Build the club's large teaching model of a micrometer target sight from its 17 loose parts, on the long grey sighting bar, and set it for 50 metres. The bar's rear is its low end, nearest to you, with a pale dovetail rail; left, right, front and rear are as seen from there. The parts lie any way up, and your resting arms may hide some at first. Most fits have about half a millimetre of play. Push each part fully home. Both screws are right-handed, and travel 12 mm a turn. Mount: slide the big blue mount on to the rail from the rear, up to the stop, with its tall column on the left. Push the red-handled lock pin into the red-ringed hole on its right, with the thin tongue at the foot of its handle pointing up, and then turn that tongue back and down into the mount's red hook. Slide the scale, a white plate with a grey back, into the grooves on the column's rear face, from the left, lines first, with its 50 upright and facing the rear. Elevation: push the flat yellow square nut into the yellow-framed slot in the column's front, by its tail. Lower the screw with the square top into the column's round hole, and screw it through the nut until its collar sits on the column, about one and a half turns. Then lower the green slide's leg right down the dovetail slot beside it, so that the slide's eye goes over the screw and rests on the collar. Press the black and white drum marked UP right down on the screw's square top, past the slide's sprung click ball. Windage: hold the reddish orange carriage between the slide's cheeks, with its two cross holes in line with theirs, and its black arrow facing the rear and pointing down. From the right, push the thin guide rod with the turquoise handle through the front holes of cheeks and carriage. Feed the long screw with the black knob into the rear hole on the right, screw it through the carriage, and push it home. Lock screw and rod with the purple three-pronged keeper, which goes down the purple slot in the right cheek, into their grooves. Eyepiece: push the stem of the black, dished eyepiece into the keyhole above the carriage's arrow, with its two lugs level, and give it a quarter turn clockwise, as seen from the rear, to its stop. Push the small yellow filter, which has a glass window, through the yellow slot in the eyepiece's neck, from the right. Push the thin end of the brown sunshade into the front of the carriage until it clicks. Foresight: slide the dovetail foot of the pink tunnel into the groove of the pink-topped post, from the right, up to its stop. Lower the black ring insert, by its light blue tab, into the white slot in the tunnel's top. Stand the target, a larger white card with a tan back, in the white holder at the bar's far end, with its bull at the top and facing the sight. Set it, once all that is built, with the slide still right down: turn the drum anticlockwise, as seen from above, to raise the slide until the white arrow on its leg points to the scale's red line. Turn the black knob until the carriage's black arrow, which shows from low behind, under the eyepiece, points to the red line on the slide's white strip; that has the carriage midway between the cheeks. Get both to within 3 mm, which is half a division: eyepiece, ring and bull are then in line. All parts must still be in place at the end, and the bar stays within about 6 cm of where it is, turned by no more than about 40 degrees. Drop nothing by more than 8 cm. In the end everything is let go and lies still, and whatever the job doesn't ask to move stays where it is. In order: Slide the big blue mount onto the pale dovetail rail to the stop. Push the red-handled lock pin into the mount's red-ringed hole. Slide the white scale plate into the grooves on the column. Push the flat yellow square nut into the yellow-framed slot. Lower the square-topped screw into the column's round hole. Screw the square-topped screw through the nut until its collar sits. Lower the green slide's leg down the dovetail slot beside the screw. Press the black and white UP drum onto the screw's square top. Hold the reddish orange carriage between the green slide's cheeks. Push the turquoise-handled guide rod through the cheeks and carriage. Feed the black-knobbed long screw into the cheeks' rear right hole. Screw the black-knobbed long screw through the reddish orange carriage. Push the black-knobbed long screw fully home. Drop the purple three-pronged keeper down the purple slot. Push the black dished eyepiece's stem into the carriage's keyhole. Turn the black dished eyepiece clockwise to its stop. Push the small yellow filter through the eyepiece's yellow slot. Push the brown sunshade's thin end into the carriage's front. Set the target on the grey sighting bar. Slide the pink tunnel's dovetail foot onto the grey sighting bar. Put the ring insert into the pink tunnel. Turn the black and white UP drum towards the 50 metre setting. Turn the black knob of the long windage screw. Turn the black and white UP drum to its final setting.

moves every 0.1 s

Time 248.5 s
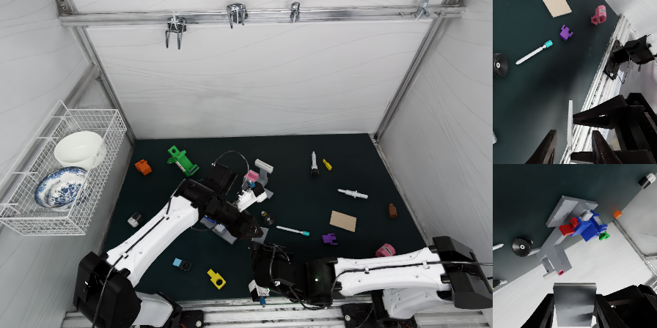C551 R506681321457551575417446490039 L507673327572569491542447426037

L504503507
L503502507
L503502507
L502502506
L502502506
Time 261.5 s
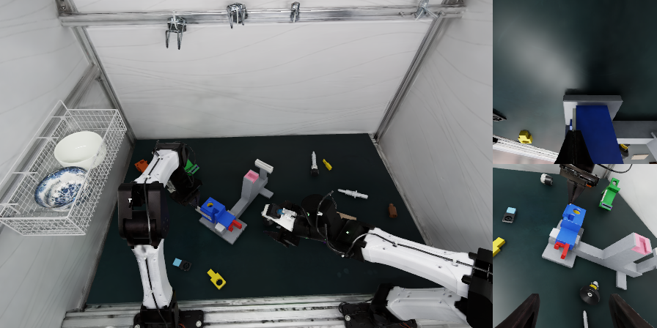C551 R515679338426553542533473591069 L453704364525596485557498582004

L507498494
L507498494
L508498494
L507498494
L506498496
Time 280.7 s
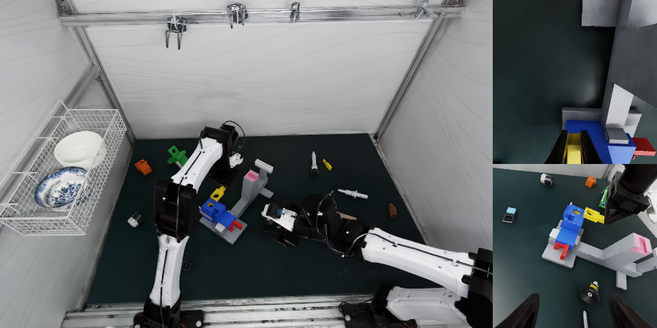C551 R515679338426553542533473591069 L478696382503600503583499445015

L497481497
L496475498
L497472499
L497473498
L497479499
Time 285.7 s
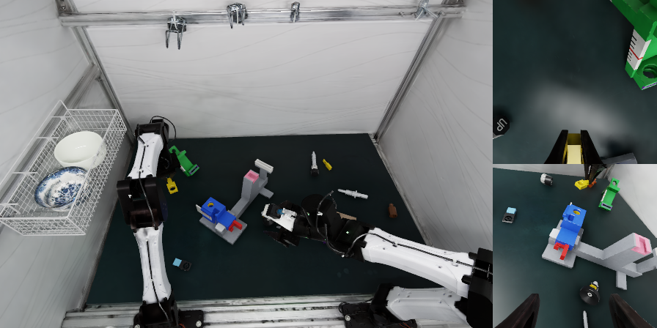C551 R515679338426553542533473591069 L423700393494600506588503547015

L501539508498493495490
L500540506497494496490
L500535503496495496490
L501532502496496497490
L502531501496497497490
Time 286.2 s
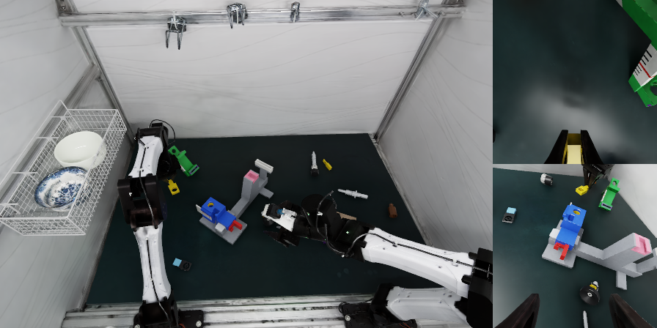C551 R515679338426553542533473591069 L423706395497600507586499552015

L502531501496497497490
L502533500496497497490
L501534499495497498490
L501533499495498498490
L501529499495498498490
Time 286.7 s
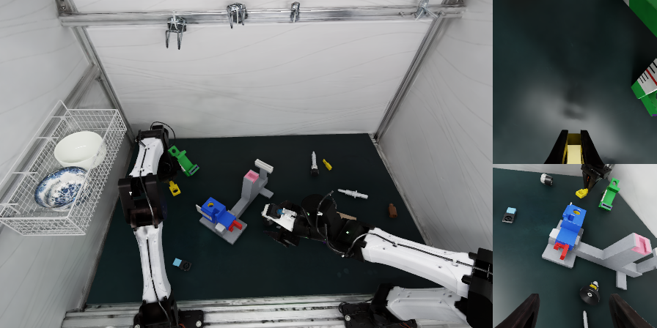C551 R515679338426553542533473591069 L423709396498600507585498553015

L501526498496498498490
L501524498496498498490
L502523497496498498490
L502522498496498498490
L502521497496499498490
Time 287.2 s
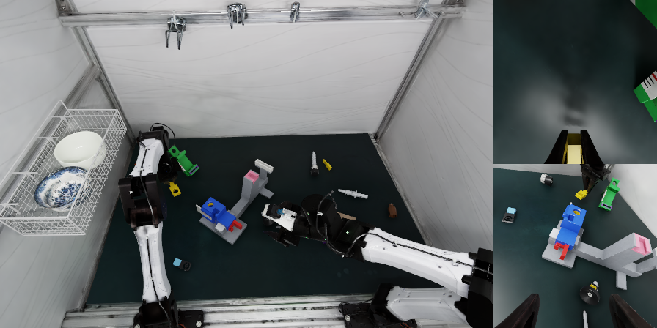C551 R515679338426553542533473591069 L423711396498600506585498553015

L502520497496499499490
L502514497497499499490
L501506499
hold
L500498501
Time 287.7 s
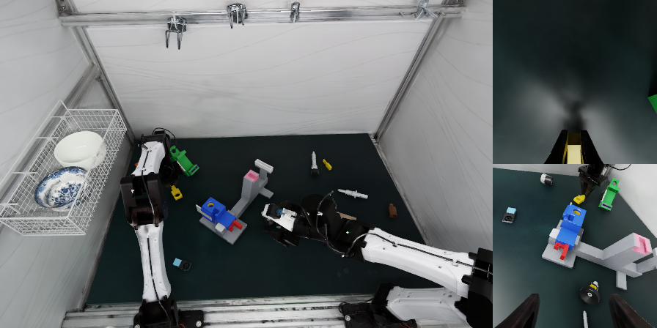C551 R515679338426553542533473591069 L423716396499600503584499554015

L500498500
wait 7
L500501500
L500504500
L500507500
L500507501
L500507502
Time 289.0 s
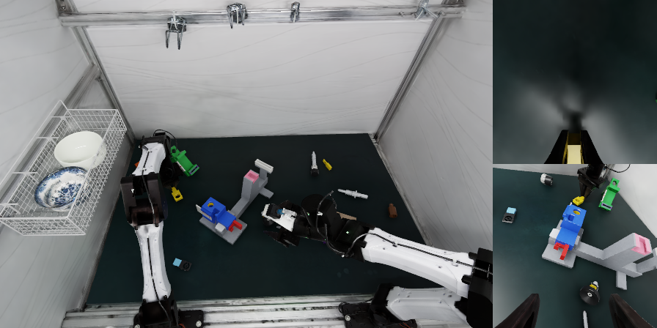C551 R515679338426553542533473591069 L423718395500600502584499554015

L499507503
L500505503
L500503502
L500502502
L500502501
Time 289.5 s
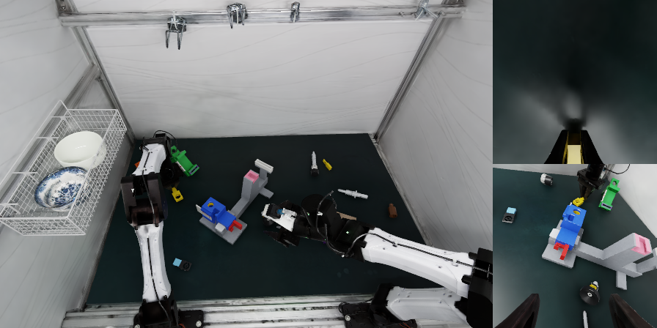C551 R515679338426553542533473591069 L423719395500600503584499554015

hold
hold
L500500500500500500532
L500499499499500500532
L500499499499500500522
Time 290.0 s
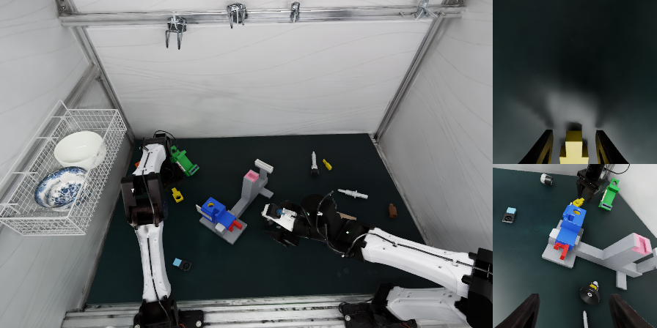C551 R515679338426553542533473591069 L423719395499600503584499554045

hold
L504493495
L509487491500501500500
L511479486502501501500
L511467486505501502500
L507459498512501505509
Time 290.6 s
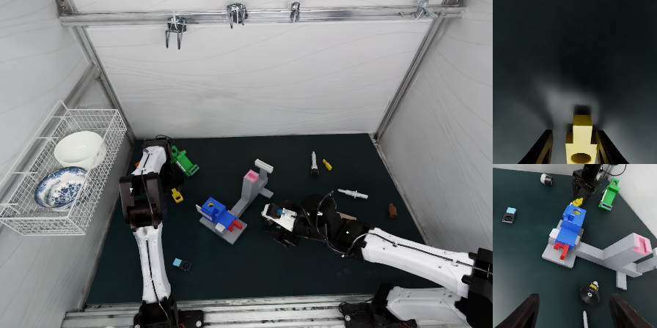C551 R515679338426553542533473591069 L425718389500600499584500554047

L503459511517501508509
L498471515517500508505
L495483515514500508500
L495489512510500506500
L497489510507500505500
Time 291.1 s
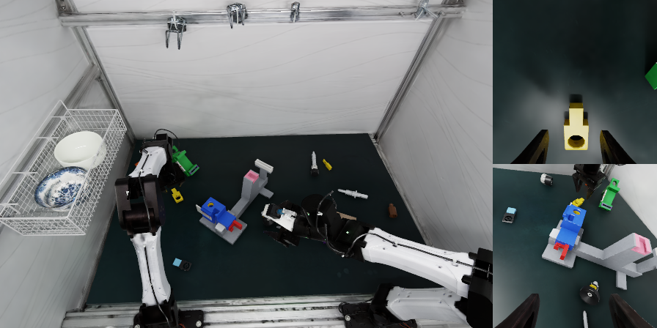C551 R515679338426553542533473591069 L425713391494599512584499554054

L499486508506500504500
L500486507506500503500
L500486506505500503500
L501486505505500502500
L501486504504500502500
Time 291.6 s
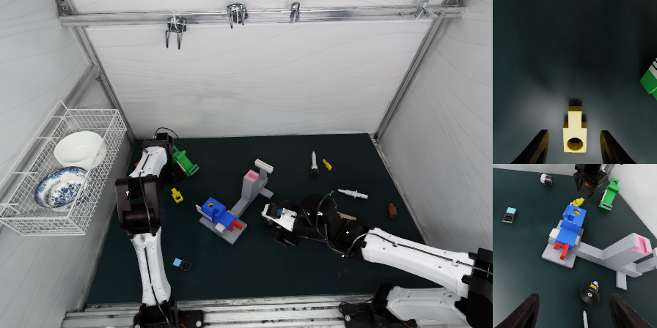C551 R515679338426553542533473591069 L425711393492599515584499554054

L500490503503500501500
L499496501
hold
L499502499
L500502499
L500502499
L500502499
L500502499
L500502499
L500502499
L500502499
L500502499
L499508500
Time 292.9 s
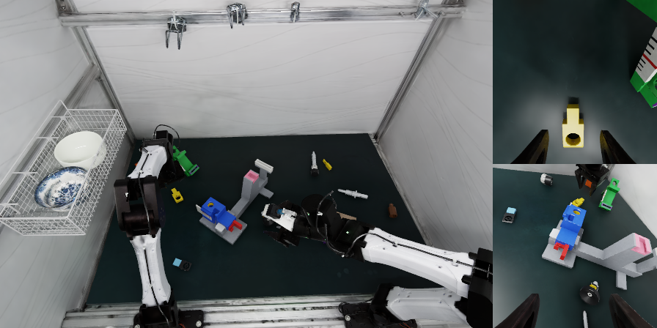C551 R515679338426553542533473591069 L425709393491598517584499554054

L498514500
L497519501
L497521503500499500500
L498517504
L497517505
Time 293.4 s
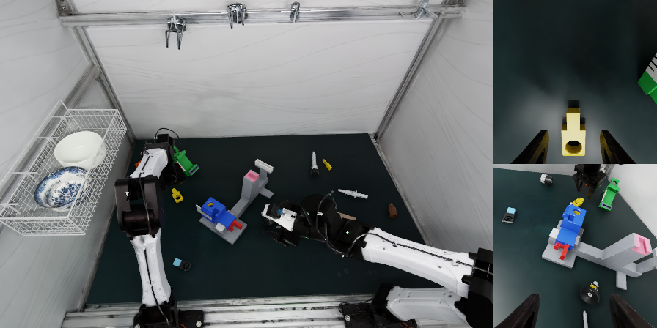C551 R515679338426553542533473591069 L425712393491598517584498554054

L497519504
L496521503
L496522502
L496523501
L496522501
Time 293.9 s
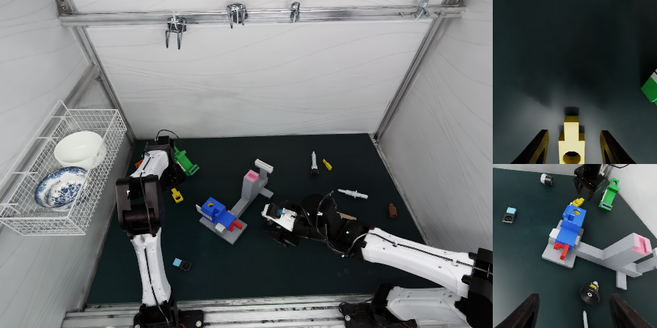C551 R515679338426553542533473591069 L425715394491598519584498554054

L496520501
L496517501
L496515501
L496514500
L496514499
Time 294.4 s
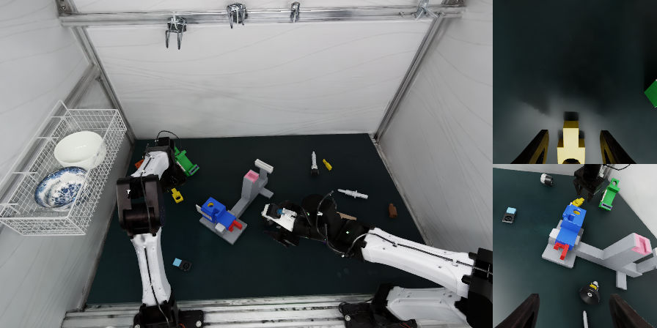C551 R515679338426553542533473591069 L424717394491598519584498554054

L496514499
L497512499
L499507499
hold
hold
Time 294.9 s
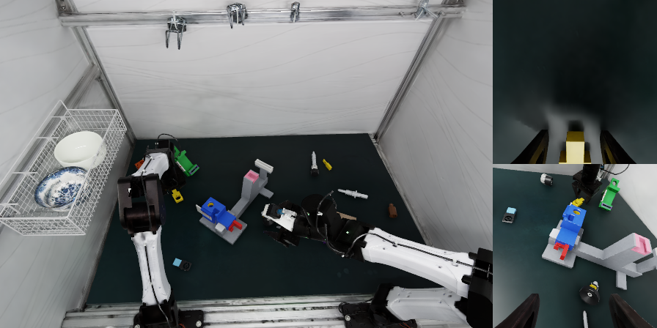C551 R515679338426553542533473591069 L423721394491598517584499555054

hold
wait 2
L500499500500500500460
L500499500500500500460
L501499500500500500472
L500499500500500500491
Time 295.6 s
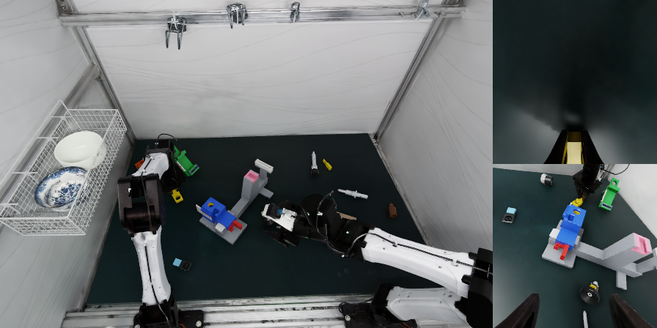C551 R515679338426553542533473591069 L423721394491598517584499555015

L500499500500500500493
L500499500500500500493
L501499500500500500493
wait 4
L501488499
L501478499
L503462501501503500490
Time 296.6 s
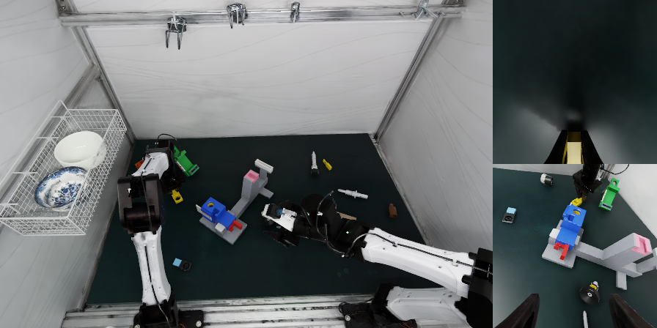C551 R515679338426553542533473591069 L423719393491598515584500555015

L505447507504506499490
L511445513506513497490
L516447515507518495490
L522456513507523494490
L527465511507525493490
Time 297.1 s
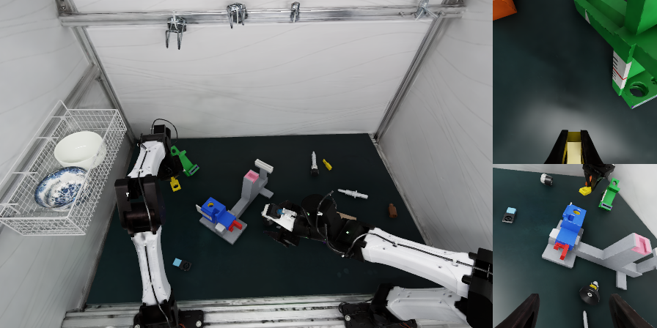C551 R515679338426553542533473591069 L426705399496598521591494541015

L532474509506527493490
L535477509507528493490
L538479509508529493490
L539482508508529494490
L543485505507529494490
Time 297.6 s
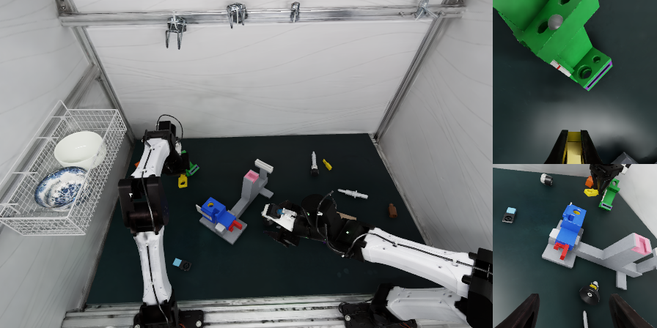C551 R515679338426553542533473591069 L437702401510597524599487511015

L546486503508529494490
L548488499507528495490
L549490496507527496490
L548492492506525498490
L546490490506523498490
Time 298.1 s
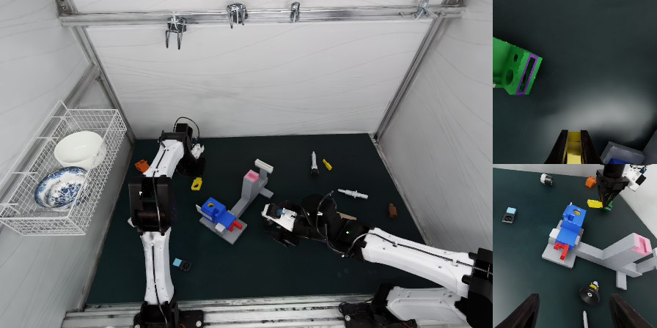C551 R515679338426553542533473591069 L454705399520596519596484479015

L542486490507520499490
L539483490508518500490
L535483490507515500490
L531484490507514501490
L527485491506512502490
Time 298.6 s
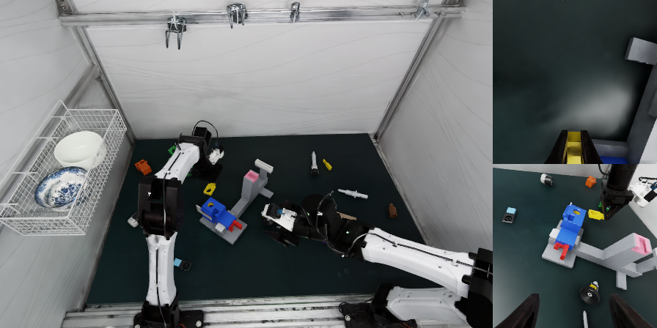C551 R515679338426553542533473591069 L468705393522596516590486459015

L524486490506511503490
L522486490506510504490
L521486488506510504490
L514485493506507502490
L512485495506506502490
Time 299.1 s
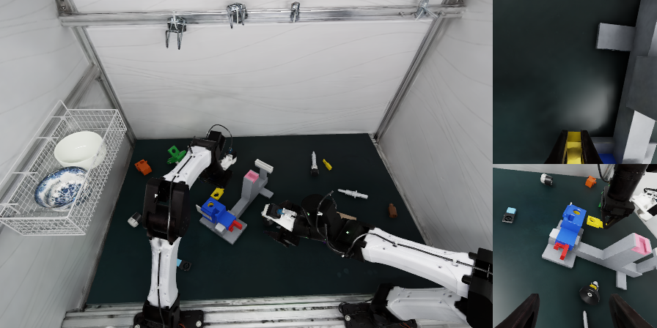C551 R515679338426553542533473591069 L476705388518597514585491448015

L510485496506505502490
L510486495506505502490
L510486495505505501490
L509487495505504501490
L506488496505503501490
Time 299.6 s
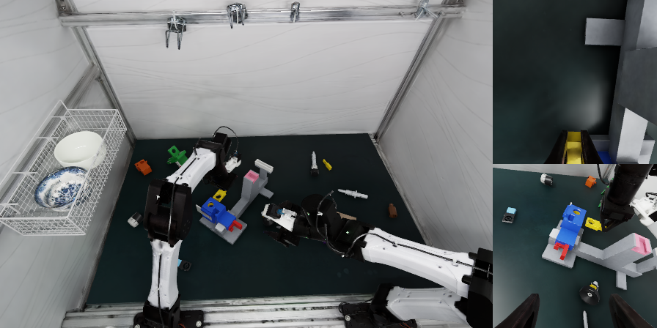C551 R515679338426553542533473591069 L478705386515598514583495445015

L505489495504503501490
L505489495504503501490
L505489496504503500490
L504488497504502499490
L504487500504502499490
